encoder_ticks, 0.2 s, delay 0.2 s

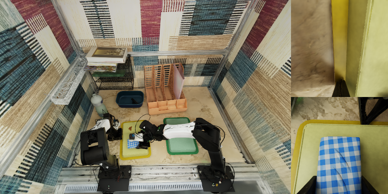R joints 65 116 74 -9 -18 -26, 165 174 45, -4 66 -75, 99 11 4, 59. L joints 13 82 39 -47 17 7, 209 302 17, 4 -28 -96, 9 -95 29, 0. Camera -160 91 882, 66 3 -75, 1 -100 -3
2791,3372,2887,1949,1844,1752,59,2190,2985,2496,1511,2242,2133,0

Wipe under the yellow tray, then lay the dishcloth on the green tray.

2743,3442,3031,1744,1828,1674,18,2191,2997,2484,1519,2238,2134,0
